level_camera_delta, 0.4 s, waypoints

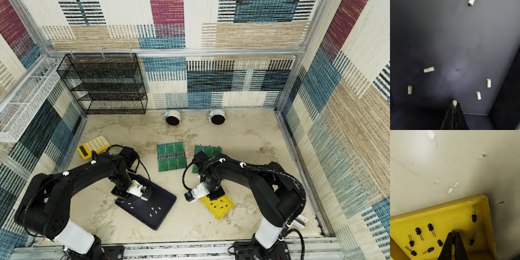R 62 860 343, -3 100 -5, -40 3 92, 4. L -280 854 347, 5 100 -7, -36 -5 -93, 3. Camera 884, 0 77 63, 100 1 0

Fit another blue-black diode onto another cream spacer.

R484446509496507544497 L534449511496494458497
